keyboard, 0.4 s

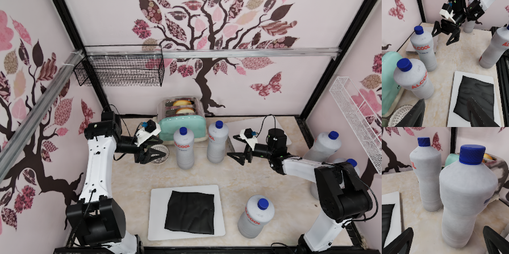R 168 738 531, -89 23 39, 40 -1 92, 94. L -121 604 429, 84 49 23, 27 -1 -96, 54. Camera 918, -2 75 66, 100 2 0

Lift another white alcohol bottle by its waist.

R> a26 r18 s28 k2 e5 l5
